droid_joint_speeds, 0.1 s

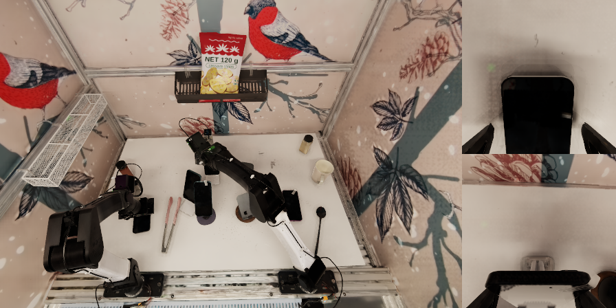R joints 43 142 135 -47 26 32, 493 51 138, 67 2 -74, 3 -100 -1, 75. L joints 10 89 41 -26 0 0, 283 354 23, 26 5 -96, 17 -99 -1, 91. Camera -120 -48 902, 63 0 -78, -2 -100 -2

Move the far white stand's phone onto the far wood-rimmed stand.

[0.01, -0.04, -0.11, 0.09, 0.03, -0.02, 0.40, -0.02, -0.42, 0.16, -0.56, 0.04, 0.04, 0.00]
